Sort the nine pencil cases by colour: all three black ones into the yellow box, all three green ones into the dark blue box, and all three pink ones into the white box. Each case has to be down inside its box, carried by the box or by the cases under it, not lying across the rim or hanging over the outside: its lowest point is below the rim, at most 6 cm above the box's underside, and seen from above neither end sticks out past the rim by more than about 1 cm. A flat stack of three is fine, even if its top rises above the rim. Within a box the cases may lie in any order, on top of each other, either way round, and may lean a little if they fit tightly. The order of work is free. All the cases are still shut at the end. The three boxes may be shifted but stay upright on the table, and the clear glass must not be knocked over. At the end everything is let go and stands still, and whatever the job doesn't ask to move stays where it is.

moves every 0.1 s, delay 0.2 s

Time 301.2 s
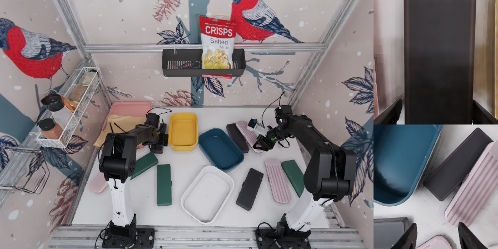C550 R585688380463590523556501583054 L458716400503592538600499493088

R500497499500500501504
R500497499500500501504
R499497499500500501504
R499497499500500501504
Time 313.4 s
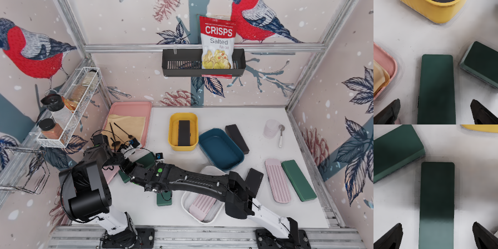C550 R474697337493588546599501513092 L441699364553575539559500419092

R496503507505503501500
R495503506505502501500
R497502504503501501500
R497500502
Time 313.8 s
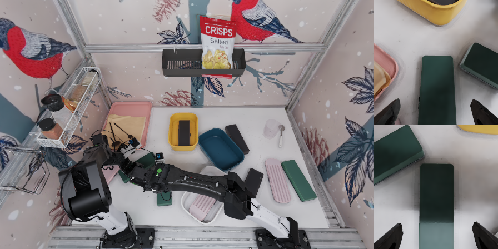C550 R474698338495587548599500512092 L441698364554574540559500419092

R497499501
hold
hold
hold
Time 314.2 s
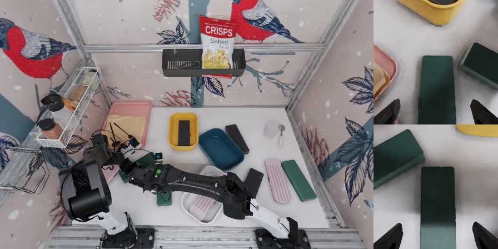C550 R473698339494586550599501511092 L441699364554574539559500419092

hold
R499511501499500501500
R497521502499501502500
R498530502
R497531502
R498531502
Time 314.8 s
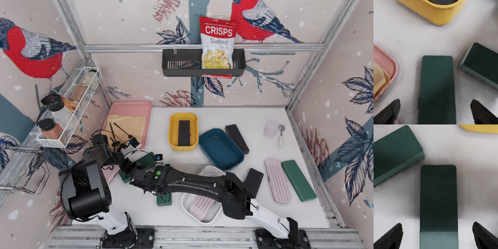C550 R473702339494586550599500511092 L441699364554574539559500419092

R499531501499501501500
R501526501499501500494
R502520501498500499494
R503513501498500499488
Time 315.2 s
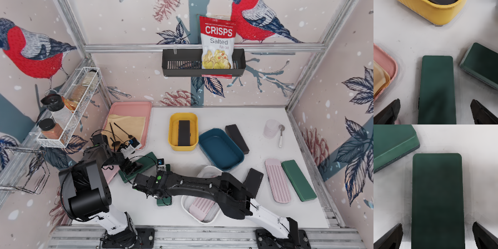C550 R473711339495586550599500510091 L441699364554574539559500419092

R503508501498500499488
R503506501498500499488
R504506500498500499488
R504506501498500499488
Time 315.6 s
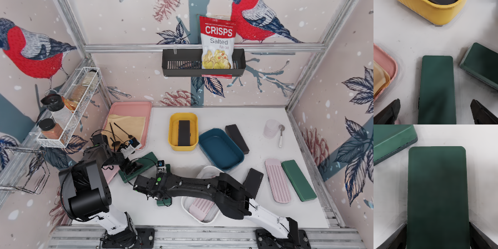C550 R473714339495586550599500510075 L441699364554574539559500419092

R504506501498500499488
R504506500498500498494
R504506498498500498494
R506490499498499498494
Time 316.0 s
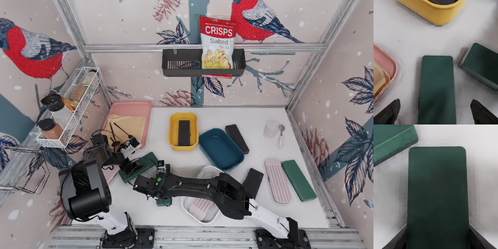C550 R473714339495586550599500510068 L441699364554574539559500419092

R507474502498498498504
R510457505498497497500
R513441507498495497500
R516425519500493500500
R516412529502491505500
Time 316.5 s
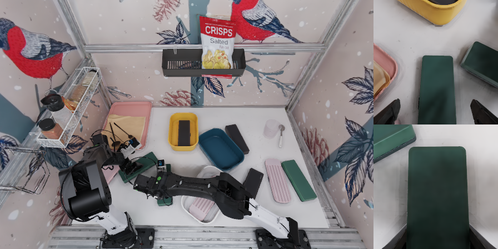C550 R475712339497587549599497512068 L441699364554574539559500419092

R521406540504488509500
R526409547506486512500
R539429548506483511500
R544447547506481511500
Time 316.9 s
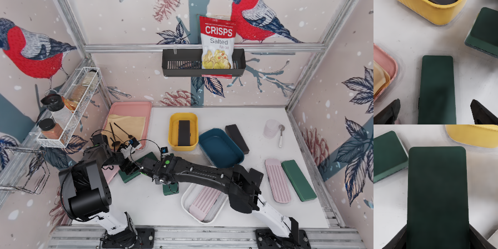C550 R482696347495588547598496519068 L441699364554574539559500419092

R549465543506479510500
R548471542507478510500
R548476540508477510500
R547478540509476510500
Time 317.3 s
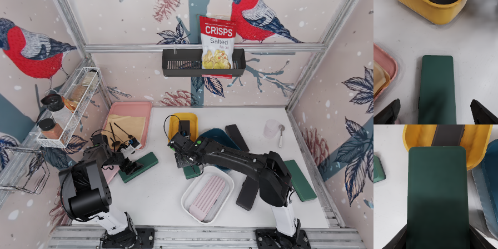C550 R505689361488589544595498530068 L441699364554574539559500419092

R547480539509477509500
R547482539509478508500
R539482534509482507500
R533482529510485506500
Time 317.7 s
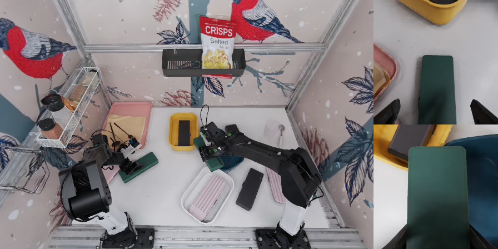C550 R529693372480590539590501544068 L441699364554574539559500419092

R520479522510489505500
R510476517510492504500
R498471514510494505500
R494470512509496505500
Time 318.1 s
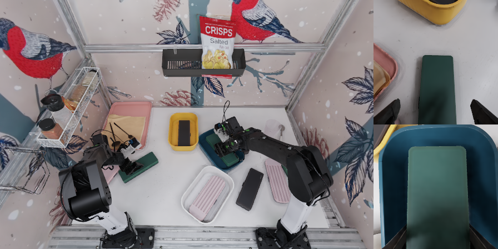C550 R545698378478591536587501550068 L441699364554574539559500419092

R491470510509497506500
R492470510508498506500
R492470510508498506500
R492470510508498506500
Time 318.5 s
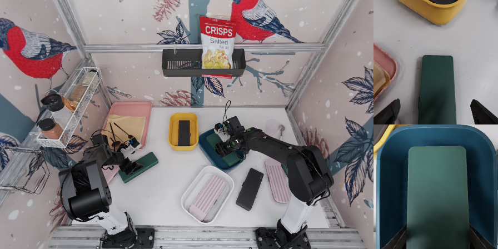C550 R545698379477590536585500553068 L441699364554574539559500419092

R493472510508498505500
R494478509507499504500
R496487508504500503500
R498496504
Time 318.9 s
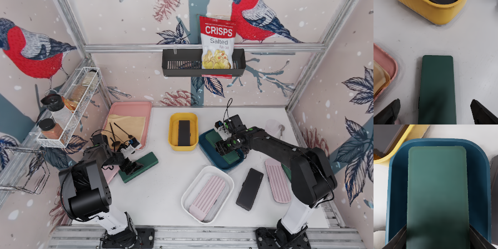C550 R544693380474588540584500554068 L441699364554574539559500419092

hold
R500503500
R500503500
R500503500
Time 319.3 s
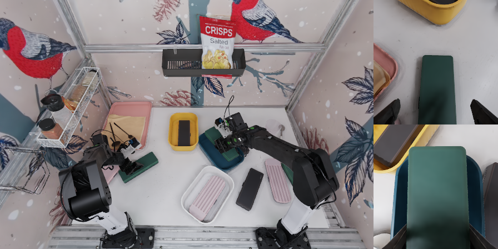C550 R543690381472586543584501555068 L441699364554574539559500419092

R500503500
R500503500
R500503500
R500503499
R501503499
R501503499
R498515503501503499500 L502510500501499501500
R496527507502505499500 L504520501502498501500
R496539507502505499500 L505530500
R497547504500504498500 L505535499
R498547500 L504533500
R497543499 L504531499501500500500
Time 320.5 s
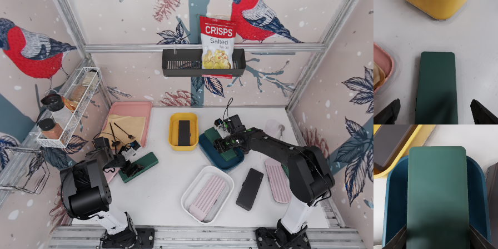C550 R543696384473585544586501552068 L441704364553575540560501420092

R499540497501501499500 L503524498500500500494
R500538496 L504519497499500499494
R501532494500500498500 L504512496499500499488
R502526492499500498500 L505507495499500499488
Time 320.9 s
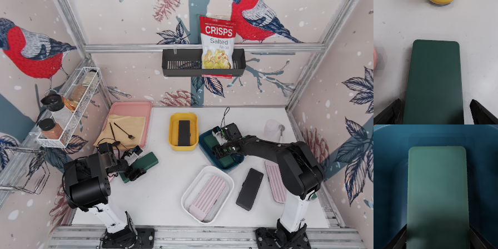C550 R542709383474586543586501551068 L441713363553575540560499420089

R503520491497500497525 L505505495499500499488
R504521489496500497525 L505504495499500499488
R505520488496500496516 L505491496498499498488
R504515488497500497500 L505479498497497498488
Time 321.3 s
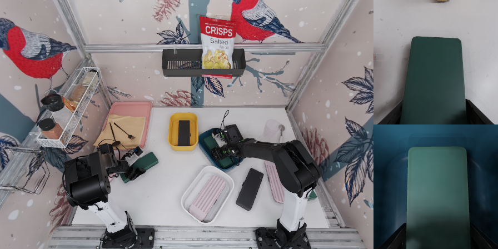C550 R542713384473585545586500550084 L441715363553575540560499420072

R505500488496500496500 L513463500498491497488
R507487486494501495500 L519449504500485497494
R513470477491503493500 L531439511505476497494
R519453470490506492500 L539438514507468496494
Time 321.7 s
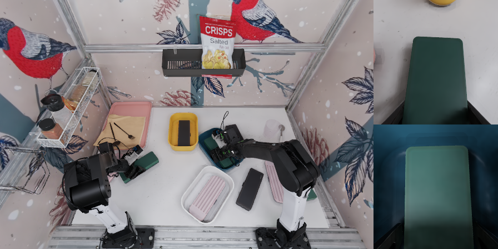C550 R543714383474586543586501550092 L443709363552575540564497423068

R532442458491511492500 L546445516509463495504
R544442447490515492500 L544447523512460495500
R557459441490517493500 L542460525510459496500
R565476440490518494500 L540471525509459496500
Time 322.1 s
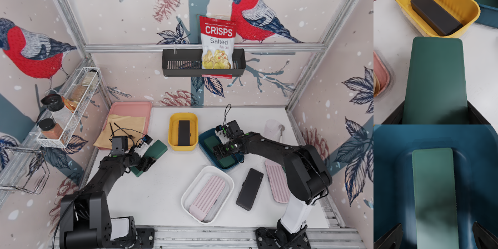C550 R547699378479589540589500545092 L459690365542571556577503437068

R574500443489517495500 L544479524507460496500
R579513449490515496500 L550478527508460496500
R580520455491514497500 L559481529508462496500
R577522459493512498500 L563487528506463496500
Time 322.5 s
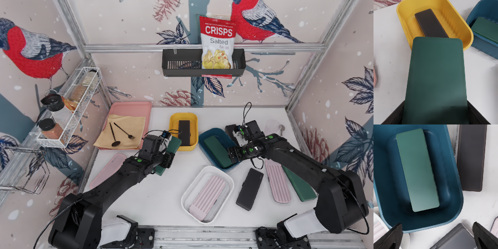C550 R565688364487591539596501529092 L480686367525572565591505458068

R574522463494510498500 L562496525503465497500
R571523465494508498500 L559502522501467498500
R560522468494506498500 L552504518500471499500
R548520471495505498500 L546505515499474499500
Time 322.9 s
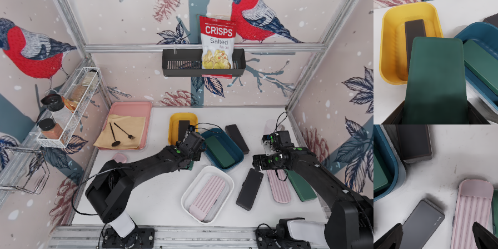C550 R593693354496593537600501507092 L507687374509572568598505482068

R529516477495502499500 L538505512499477500500
R516512483496500499500 L533505511499479501500
R505509488497498500500 L528505509500483502500
R499508490497497501500 L525505508501485502500
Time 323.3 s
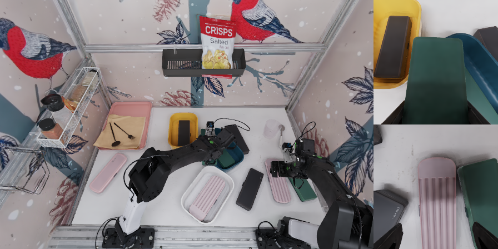C550 R610697347503594533600499495092 L528690380497575566600503502068

R497509490497498501500 L516504506501489502500
R496508490497498501500 L511502505502491502500
R496508490497498501500 L507501504503493502500
R496508490497498501500 L509499506504494501500
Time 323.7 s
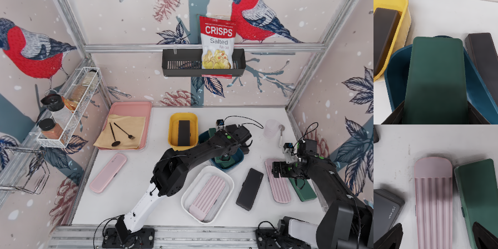C550 R611697347503594534600498496092 L540692384491577564599500513068

R497507491497499501500 L506499504504496501500
R498503494 L501499502504497502500
R499500496 L497499500504497503500
R499500497 L497498501504498502500
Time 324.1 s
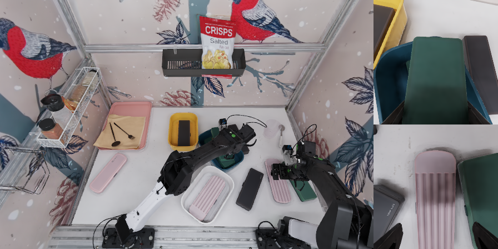C550 R611699345502595531600499497092 L543693385490577563599499517068

R499500498 L498497501504498502500
R500501498 L498497501504498502500
L499498501504498502500
L499499501503499502500
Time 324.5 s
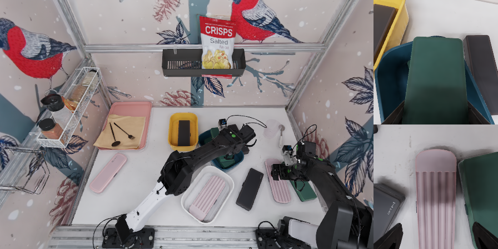C550 R610699345501595531600499498092 L543693385489577563598500518068

hold
hold
L499502501
L500502501
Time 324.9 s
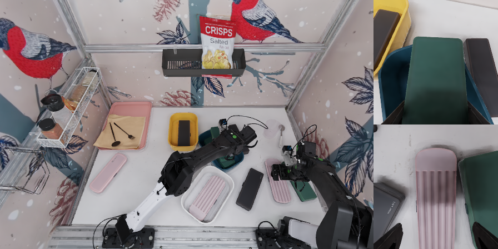C550 R610699344501595531600499498092 L543692385487574566598501519068

L500502500
L500502500
L500502500
L500502500
R501510503501500499500 L500507504501499497500
R502520507502501498500 L500511508502498495500
R502528508503500499500 L500519507502498495500
R502529510504500499500 L503516507503499494500
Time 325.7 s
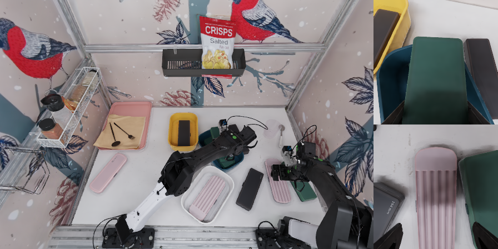C550 R610701344501595531600499497092 L543694385487574566598501519068

R503527510504500498500 L502520506502499495500
R502524509504500498500 L500524505501499497500
R501519507503500499500 L500518504500499497500
R501515504501500499500 L499516502500499498500
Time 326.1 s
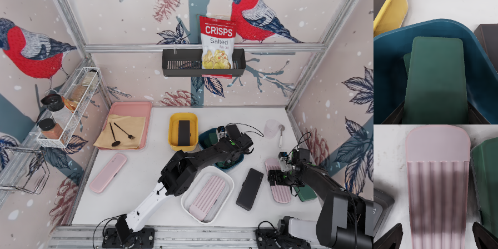C550 R610711343501596529600500497092 L542705385486575565598502519068

R501508504501501499494 L498512501499499500525
R501504503501500500494 L495512499497500501525
R501503501500501499488 L496510498496500501517
R501504500499500499488 L495508498496500501500
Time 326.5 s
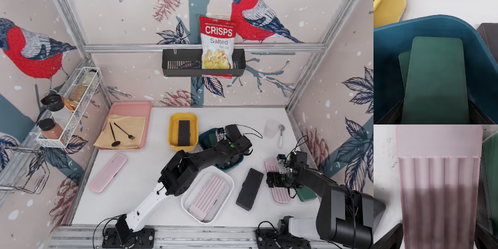C550 R610715343501596529600500497088 L542708386486573567598500520084

R500504500499500499488 L496506498497500501500
R501504499499500499488 L496506498497500501500
R501504499499501499488 L496506498497500501500
R501504499499501499494 L496506498497500501500
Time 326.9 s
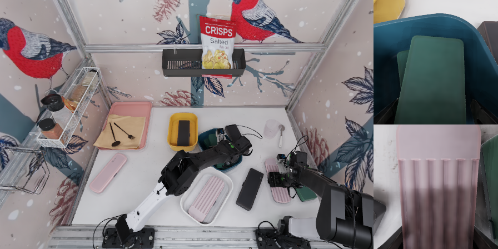C550 R610715343501595530600500498075 L542709386486573567598500520092

R501504499499501499494 L496506498497500501500
R499493494496502500494 L497488496497501502500
R497482489494503500504 L497469495497503503500
R494462483494509499500 L500449498498505502500
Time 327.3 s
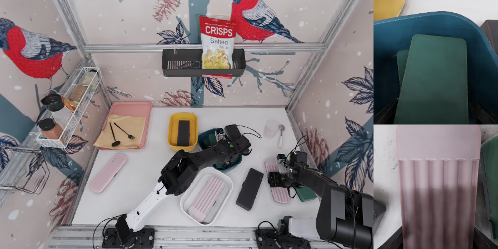C550 R610715343501595530600500498075 L541710386486575565598500520092

R490445477495514497500 L505431504500508499500
R484433482503520495500 L506426511502512496500
R480430485508525494500 L504427516504515493500
R472444486509525495500 L494433515506515492500
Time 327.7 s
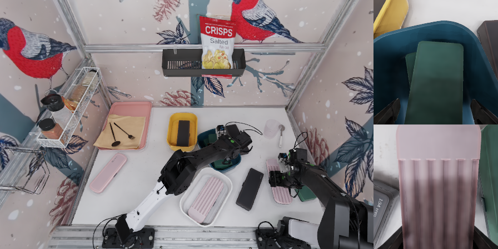C550 R607706340504596526600499491075 L540702385485577562599506516092

R468456488509525497500 L489436514509514490500
R465470489507524498500 L480444509510515489500
R464476491507523499500 L476450507510515489500
R461479492509523500500 L466458505510516489500
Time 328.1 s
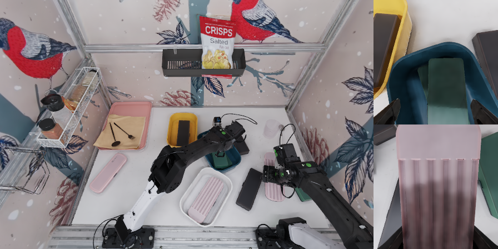C550 R594690337511594533598496479075 L533693388492579561600506505092

R458480493510523501500 L462460506511517489500
R450483492510523503500 L453465503511518489500
R444485491510524504500 L449467502512519489500
R436490489509524503500 L447470500513520490500
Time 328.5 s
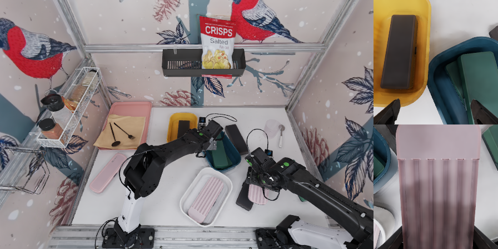C550 R576687333515593534595497468075 L514692385500580559600504494092

R430493487508524502500 L446473499513520491500
R429497488508523501500 L447475499514521492500
R432499488508521499500 L447478499514522493500
R443499491508518498500 L446480498515522493500
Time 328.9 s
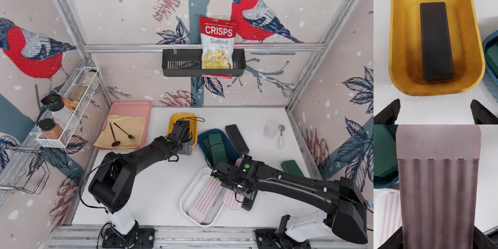C550 R551688328519592534590498456075 L487695381509582557599500484092

R451498494507515497500 L446481498515522494500
R469496499506510497500 L445482498516523495500
R481494501506506497500 L445483498516523497500
R497491502505503496500 L443485498516523498500
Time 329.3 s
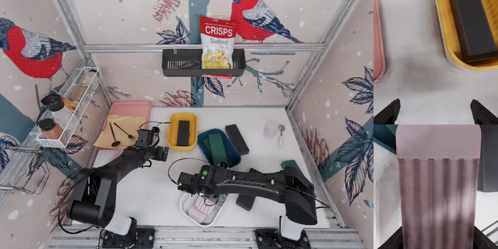C550 R528693324523591533583499444075 L461699375518581556597496475092

R503489502504502496500 L442486498516522500500
R506489503504501496500 L440491497514521501500
R506489503504500496500 L439497496511519502500
R506489503504500496500 L447494502511517504500
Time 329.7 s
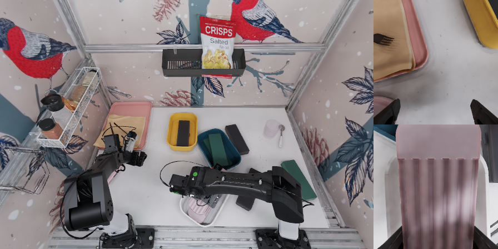C550 R523694324524591533580500440075 L435702371525578557594493467092

R506489503504499496500 L454490507511515505500
R505491503503499496500 L467487511511512505500
R504494502502499497500 L475487514510509505500
R503497501 L487485513509507504500
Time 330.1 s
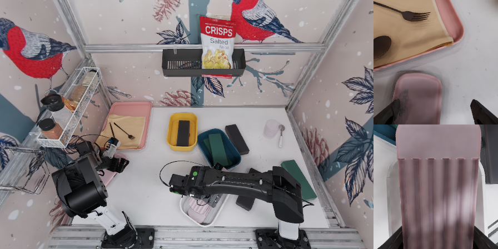C550 R524692324526590535580500440075 L414707368529578555592493462092

L494483514509506503500
L498481514509505503500
L499481515509504502500
L499481514509504502500
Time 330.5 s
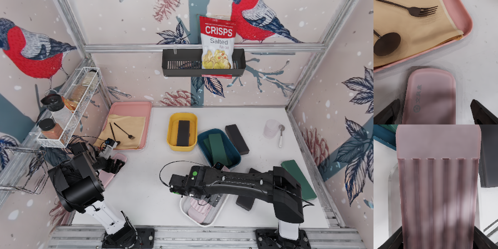C550 R525691325528589536580499441075 L410708368529578555591495458092

L499481514509504502500
L498483513508503502500
L499486510506502502500
L499490507504501502500
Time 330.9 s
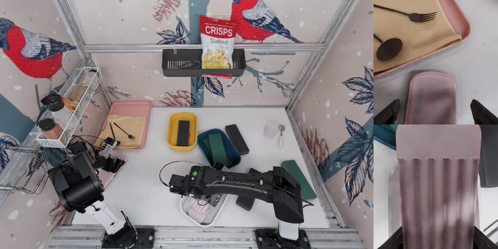C550 R525691325528589536580499441075 L410707369530577556590497456092

L499493504503500502500
L498494502
L499495501
L500498500
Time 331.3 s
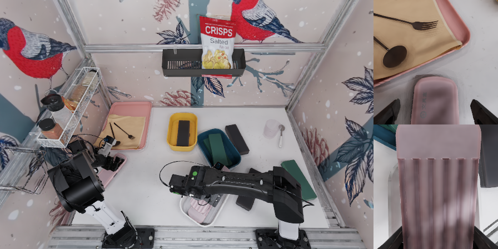C550 R525691325528589536580499441075 L410705371530575559590499456092

hold
L500503498
L501503498
L501503498
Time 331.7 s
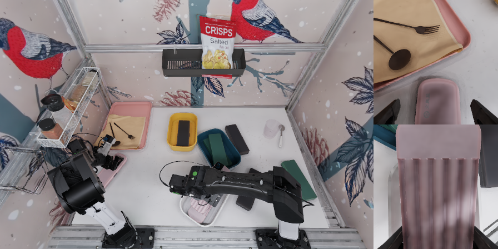C550 R525691325528589536580499441075 L409703371529574560590501456092

L501503498
L501503498
L501503498
L501503498
L501503498
L500502499
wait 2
R494506491499498501500 L502508500
R489512482498496501500 L504516501501500500500
R489522484499497502500 L504523501
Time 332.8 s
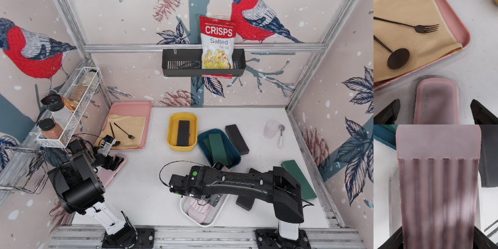C550 R525691324527589536581500441075 L409703371529574560590501456092

R492529490499500503500 L503527502
R493532493498502503500 L501528502500501500500
R489531490498503504500 L501528501
R487527491495501506500 L501523500499501499500
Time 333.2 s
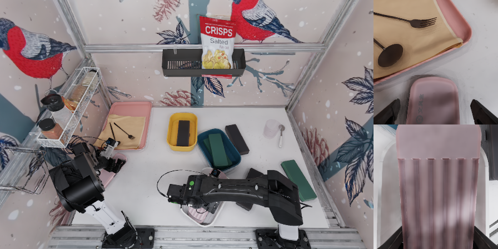C550 R523697320526589537583499445075 L411709370529574561590501456092

R488524493492500508500 L502519499498501499500
R493520499488500511500 L502513500498501499494
R497518503484499512500 L502510499498501499494
R501510505489500509500 L502509498498501499488
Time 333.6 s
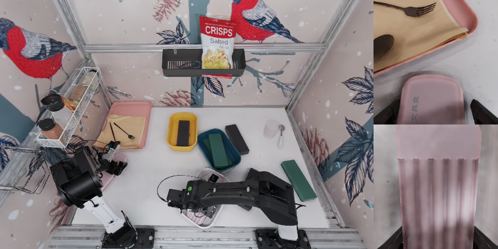C550 R521706317523591533583499444075 L411714370530574560590500456091

R505504507496500504500 L502509498498501499488
R503503503497500502518 L507501496496500498488
R503503501498500501518 L512493493494499498488
R502502501498500501512 L527479490494498497488
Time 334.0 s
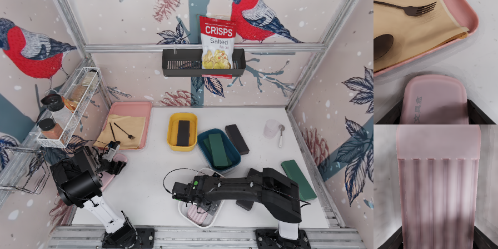C550 R522709319518595526583500444078 L411715370530574560590500456077

L540466487494497498494
R504488502498499499500 L553457483497497499494
R507475503498498497500 L560456481498496500494
R511458513498494497500 L563462478498495501504
